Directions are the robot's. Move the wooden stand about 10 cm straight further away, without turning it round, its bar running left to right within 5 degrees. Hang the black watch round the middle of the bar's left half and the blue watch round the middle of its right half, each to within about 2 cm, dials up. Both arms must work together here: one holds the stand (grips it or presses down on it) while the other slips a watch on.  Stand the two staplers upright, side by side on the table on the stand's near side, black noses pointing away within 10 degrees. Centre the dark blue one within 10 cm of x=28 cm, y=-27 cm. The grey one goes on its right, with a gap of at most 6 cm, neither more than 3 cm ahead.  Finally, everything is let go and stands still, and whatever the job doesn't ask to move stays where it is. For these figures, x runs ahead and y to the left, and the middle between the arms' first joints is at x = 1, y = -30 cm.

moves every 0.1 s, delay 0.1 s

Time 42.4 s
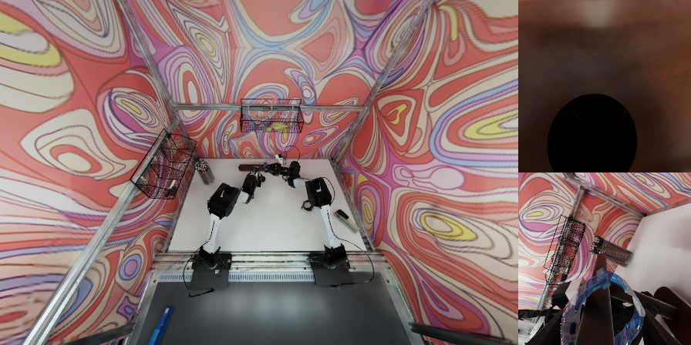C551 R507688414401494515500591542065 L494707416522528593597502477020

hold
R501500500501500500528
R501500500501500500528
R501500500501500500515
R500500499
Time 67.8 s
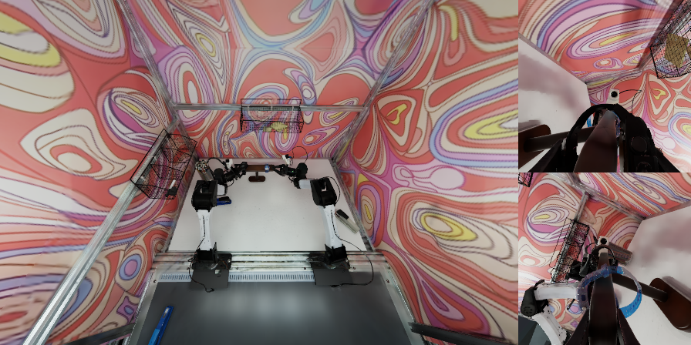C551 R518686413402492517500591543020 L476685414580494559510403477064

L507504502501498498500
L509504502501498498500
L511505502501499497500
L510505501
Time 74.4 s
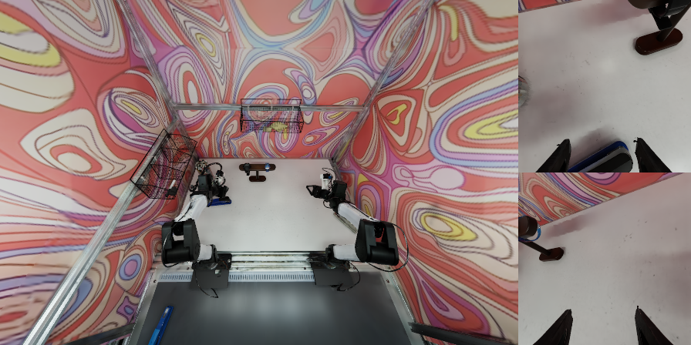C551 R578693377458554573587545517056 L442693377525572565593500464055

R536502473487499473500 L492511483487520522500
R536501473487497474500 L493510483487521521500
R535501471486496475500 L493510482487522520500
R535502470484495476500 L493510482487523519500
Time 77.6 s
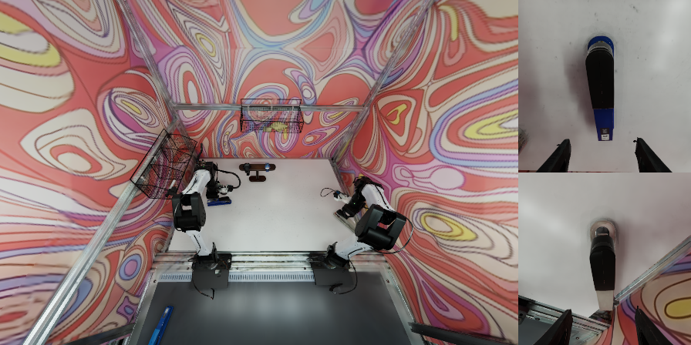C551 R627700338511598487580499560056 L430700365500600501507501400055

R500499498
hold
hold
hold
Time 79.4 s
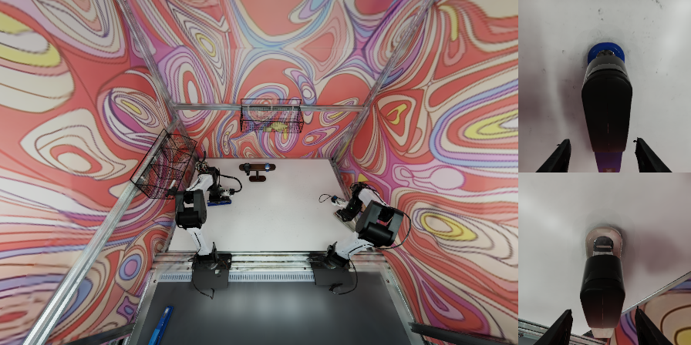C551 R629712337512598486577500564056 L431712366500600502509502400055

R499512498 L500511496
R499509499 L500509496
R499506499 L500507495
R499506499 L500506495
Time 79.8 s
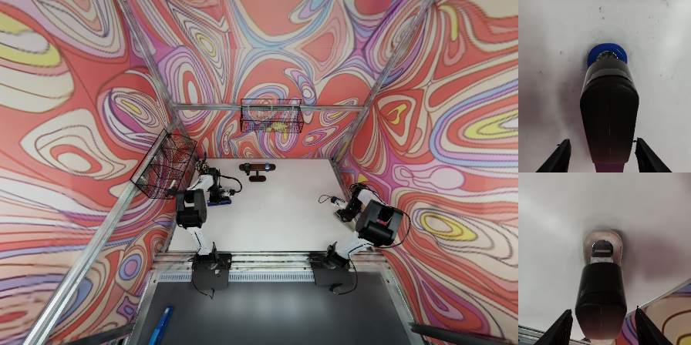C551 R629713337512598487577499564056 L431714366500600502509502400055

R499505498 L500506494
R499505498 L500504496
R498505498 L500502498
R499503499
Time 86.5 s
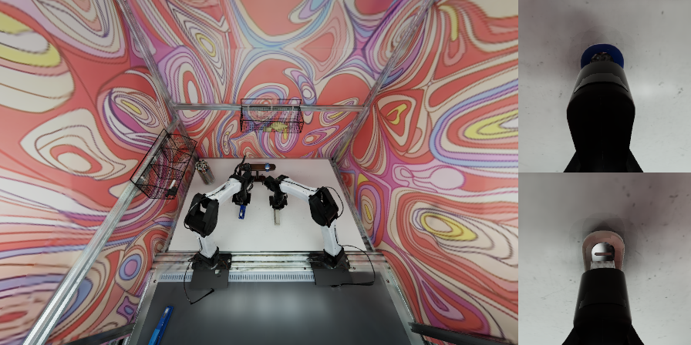C551 R525714350501598483600500503024 L472706353499600500599501489024

R494499497
R495498497
R496498498
R498499500
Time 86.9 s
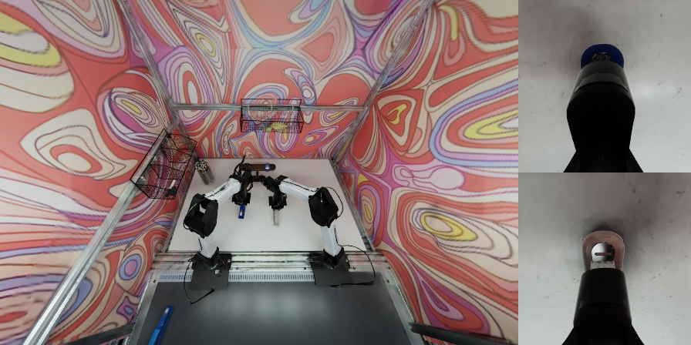C551 R524714349500598483600500502024 L472706354499600501599501489024

hold
R499499501
hold
R500499502500500500529
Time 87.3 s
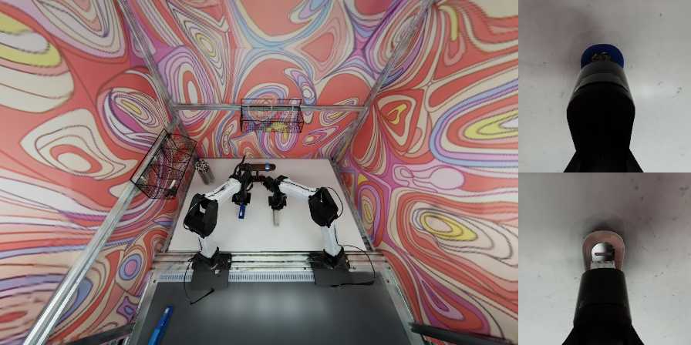C551 R523714349500598482600500501024 L472706353499600501599501489024

R499499501500500500529
R499499501500500500524
hold
hold
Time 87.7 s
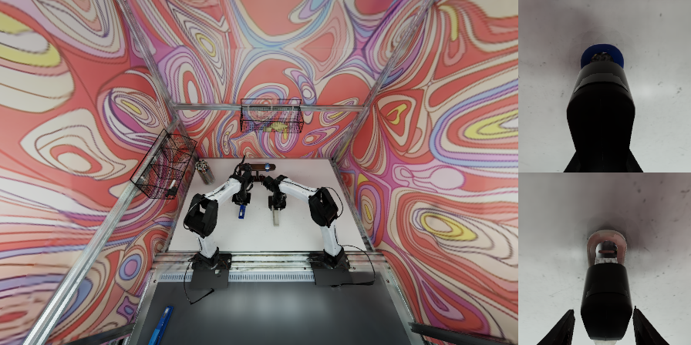C551 R523714349499598483600501501052 L472706353499600501599501489024

hold
hold
R502491502
R501481504
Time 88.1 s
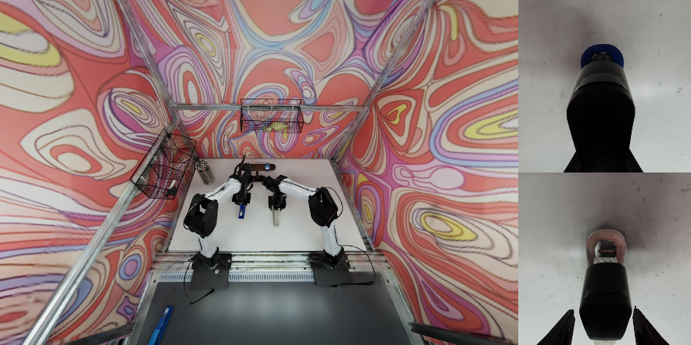C551 R523714349500598482600501501052 L472706353499600501599501489024

R506468506500501500500 L509500498
R513461506500503500500 L518500495
R517466502 L521500495500499499490
R530475501499506499500 L528501493
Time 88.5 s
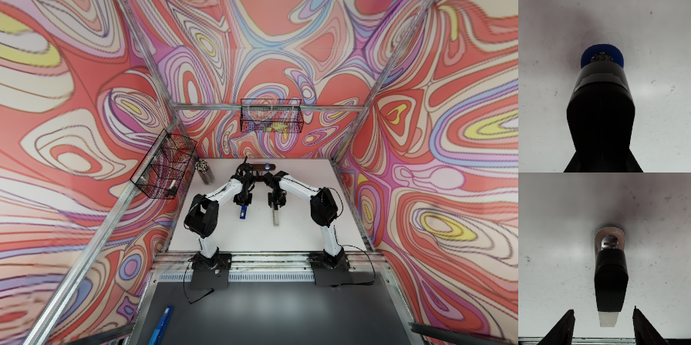C551 R522706351499598482600501500052 L476705352499600501599501488024

R539481499500508500500 L533503491499495500490
R546484498501510501500 L540505489498495500490
R548487499502511501500 L543508487497494501490
R544490501503511502500 L540511486496493502490
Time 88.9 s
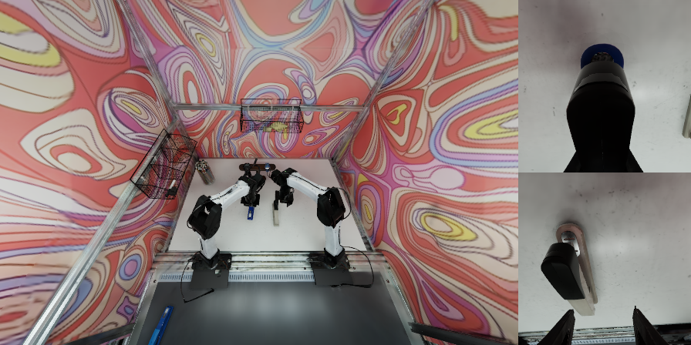C551 R534703351500598479600498490052 L488703350501600505599499488024

R541493503504511502500 L538512486495491503490
R528494503504507502500 L525511489495492503490
R528494503505507502500 L519514491496493503490
R527494503505508502500 L513517492496493503490
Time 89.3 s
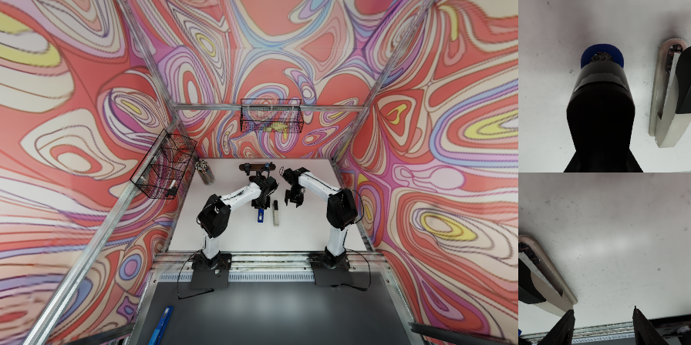C551 R546702351497598479598498478052 L502703347502600505600498492024

R529494502504508502500 L512519493496494503490
R527493504505508502500 L512519494496495503490
R517494503505505502500 L509516496496497503490
R514495501504503501500 L505518499497498502490
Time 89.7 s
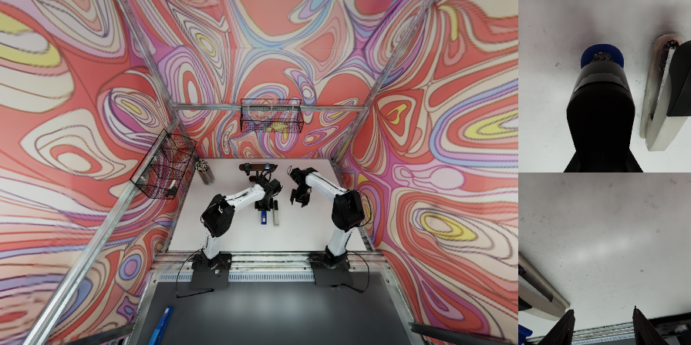C551 R554701351495598480595498469052 L505705345501600503600499497024

R512495501504503501500 L501520500497498502490
R514496501504503501500 L499523499497499502490
R514495501504503501500 L497526498497499503490
R512495501504503501500 L496528497496499503490
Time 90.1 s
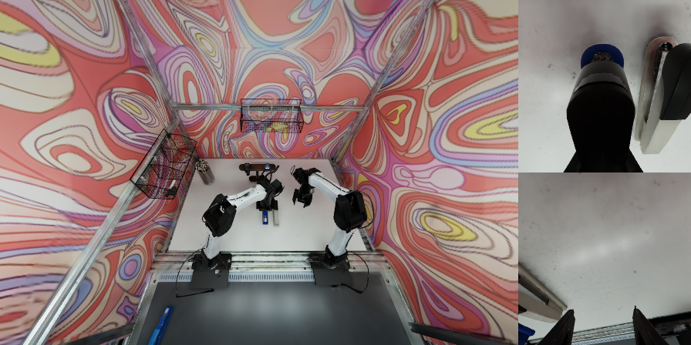C551 R557702351494598480594498465052 L507706345502600504600498498024

R509495501504501501500 L495528496496499504490
R506495500504500501500 L495528496496500504490
R505495500504500501500 L495527496496500504490
R504495500504500501500 L495524495496500504490
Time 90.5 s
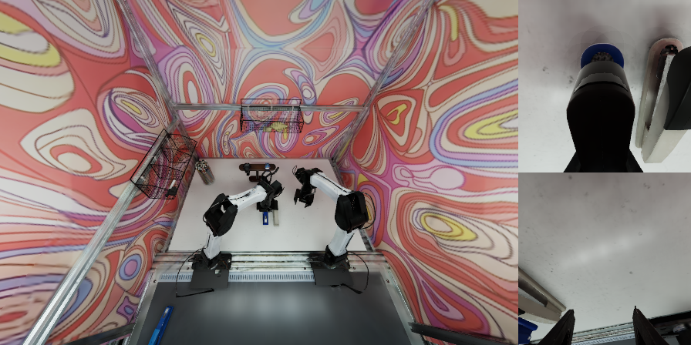C551 R559701351494598480593498464052 L507709345502600504600498498024

R504495500504500501500 L494521495496500504490
R504495501504500501500 L494520495496500504490
R504495501504500501500 L494519495496500504490
R502498502 L493519494495500504490
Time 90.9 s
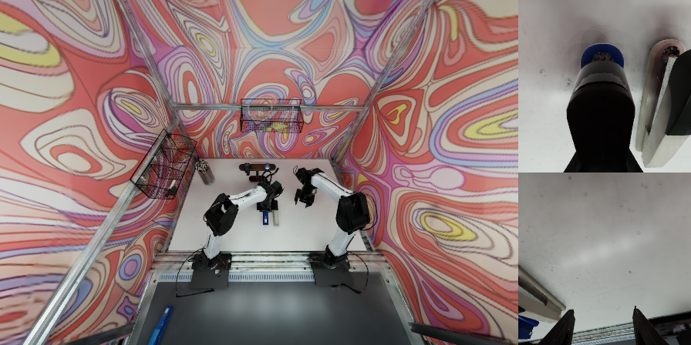C551 R559700351493598482593500463052 L507710346502600504600498498024

L494517495496500504490
L496510496497500502490
L499503499
hold
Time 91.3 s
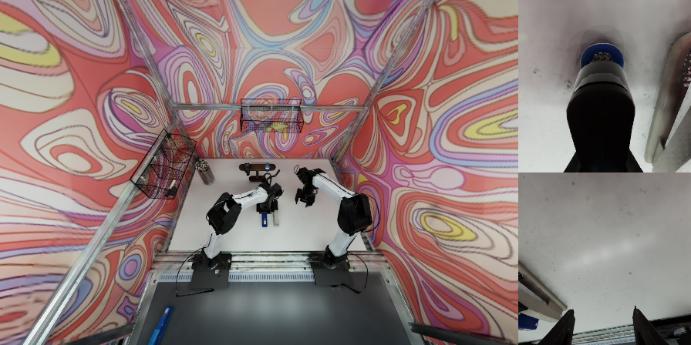C551 R560700351492598484593501463052 L506715344498600501600502498024

hold
hold
hold
L500499500500500500528
L500499500500500500528
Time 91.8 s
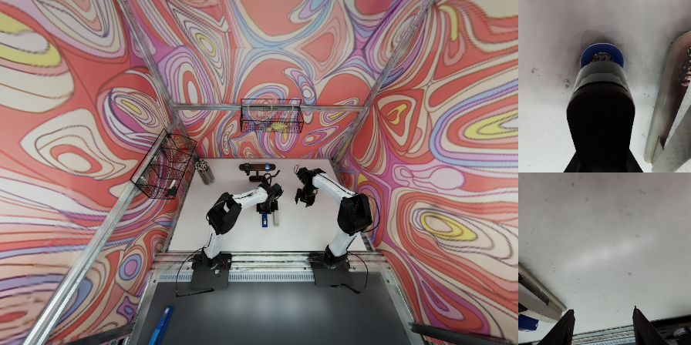C551 R560700352493599484593501464052 L506715344499600501600501498026

L500499500500500500524
hold
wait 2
L500488500
L500476500
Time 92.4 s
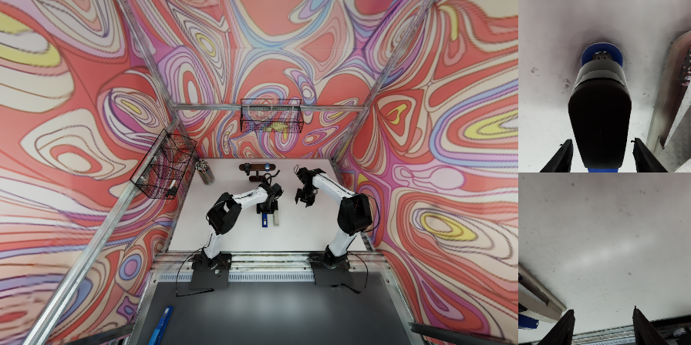C551 R560700352493599484593501464052 L506715344499600501600501498051

L500458500
L499444499
L496445497
L494451494
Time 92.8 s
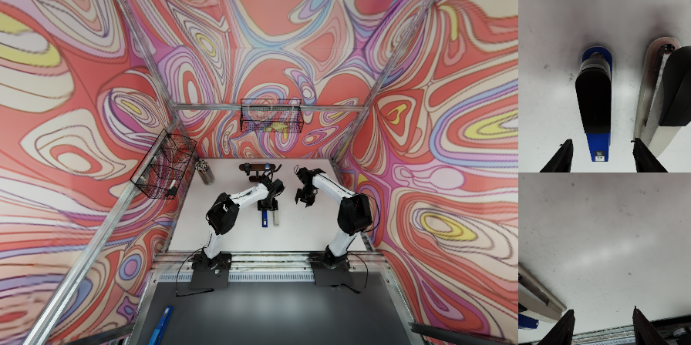C551 R560700352493599484593501464052 L508704346500600502600500498051

L491470492
L491485492498500502500
L493493493
L495494496
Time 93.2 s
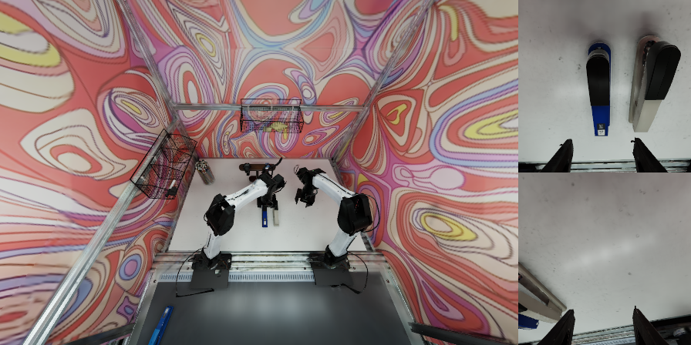C551 R560700352493599484593501464052 L507696345499600501600501498051

L497494497
L497494498
L498494498
L498496498
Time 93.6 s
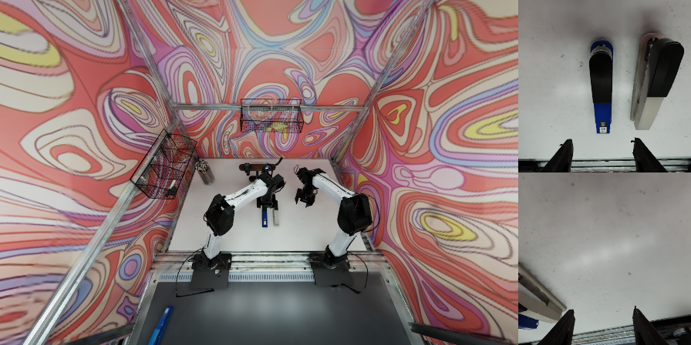C551 R560700352493599484593501464052 L507695345499600501600501498051

L499498499
hold
L499502499
L500502499
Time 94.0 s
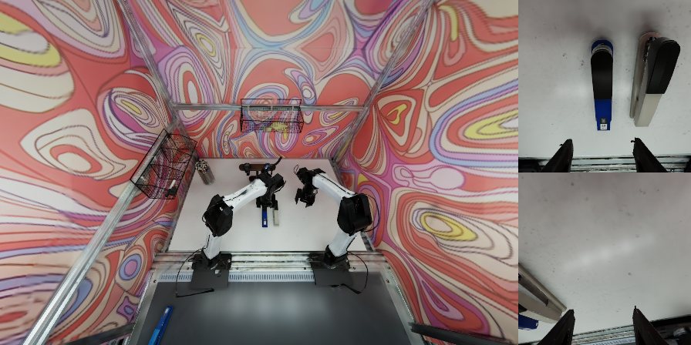C551 R560700352493598484593501464052 L506694344500600501600500498051

L500502500
L500502500
L500502500
L500502500
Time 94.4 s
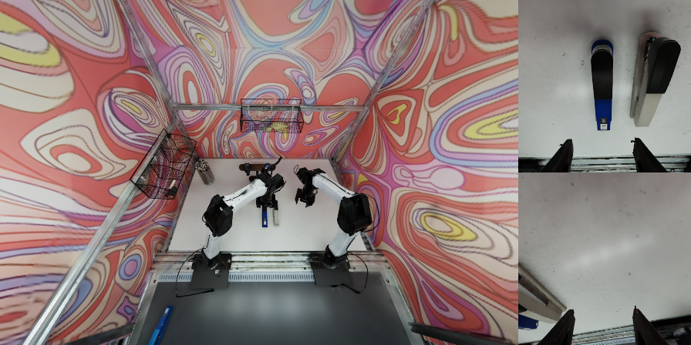C551 R560700352493598484593501464052 L506694344499600501600501498051

hold
hold
hold
hold
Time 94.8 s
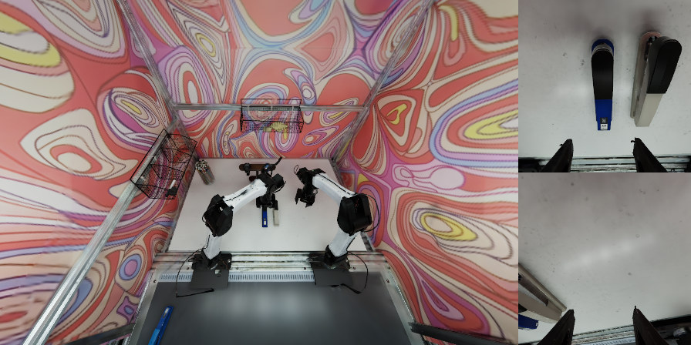C551 R560700352493598484593501464052 L506694344499600501600501498051

hold
hold
hold
hold
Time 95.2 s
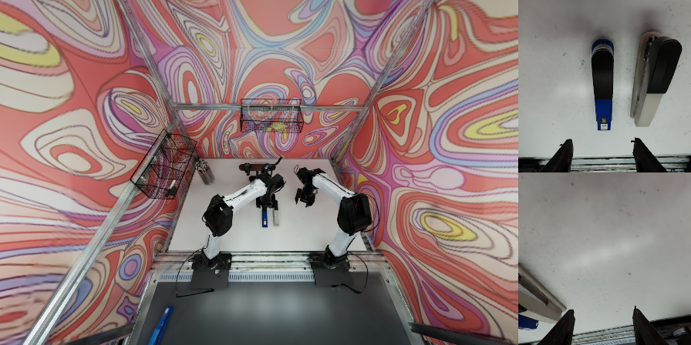C551 R560700352493598484593501464052 L506694344499600501600501498051

done
